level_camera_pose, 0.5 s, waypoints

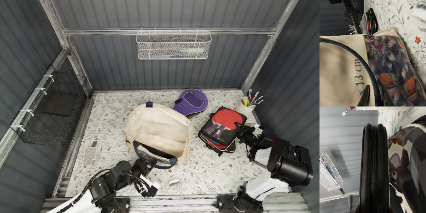R 428 782 496, -30 21 93, 4 98 -21, 17. L -33 742 266, 76 35 55, -33 93 -14, 15. Camera 893, 0 78 63, 100 1 0
R607696374470521593504598479017 L492685317576535555467593486015

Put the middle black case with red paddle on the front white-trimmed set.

R608695375472521594504598479000 L492685317576535554467593486000
